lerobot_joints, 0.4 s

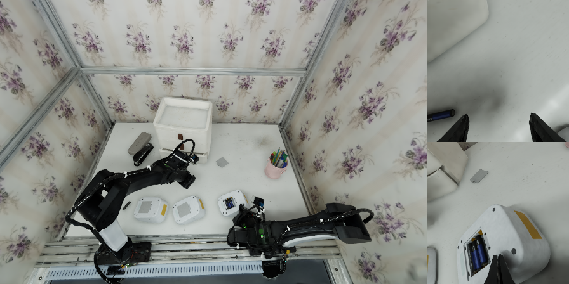R joints 86 53 10 -35 59 103, 149 -190 63, 88 9 -48, -14 -90 -42, 0. L joints -38 99 57 -18 3 7, 314 52 57, 36 -33 -87, -70 -71 -2, 60. Camera -145 -16 882, 64 -7 -77, -6 -100 3
{"right_j1.pos": 86.1, "right_j2.pos": 53.4, "right_j3.pos": 10.5, "right_j4.pos": -34.7, "right_j5.pos": 58.5, "right_j6.pos": 102.9, "right_grip.pos": 0, "left_j1.pos": -37.7, "left_j2.pos": 99.1, "left_j3.pos": 57.0, "left_j4.pos": -18.4, "left_j5.pos": 3.4, "left_j6.pos": 7.0, "left_grip.pos": 63}

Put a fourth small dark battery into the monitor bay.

{"right_j1.pos": 86.1, "right_j2.pos": 53.4, "right_j3.pos": 10.5, "right_j4.pos": -34.7, "right_j5.pos": 58.5, "right_j6.pos": 102.9, "right_grip.pos": 0, "left_j1.pos": -24.3, "left_j2.pos": 100.2, "left_j3.pos": 50.4, "left_j4.pos": -3.6, "left_j5.pos": 5.2, "left_j6.pos": 6.4, "left_grip.pos": 64}
